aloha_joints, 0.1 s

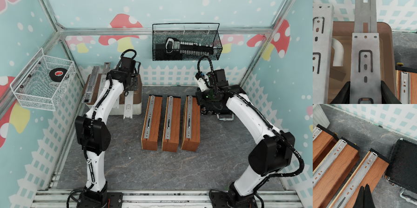R joints 16 98 93 -45 -7 -8, 442 -167 233, 59 27 -76, 42 -91 0, 0. L joints -16 118 122 -56 -11 -14, 519 195 231, 62 2 -78, 4 -100 0, 41. Camera -127 57 873, 63 -1 -78, 0 -100 1
[-0.279, 2.061, 2.122, -0.981, -0.187, -0.242, 0.42, 0.277, 1.708, 1.629, -0.783, -0.118, -0.137, 0.00]

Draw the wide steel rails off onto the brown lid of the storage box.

[-0.281, 2.059, 2.119, -0.983, -0.197, -0.245, 0.60, 0.277, 1.708, 1.629, -0.783, -0.118, -0.137, 0.00]
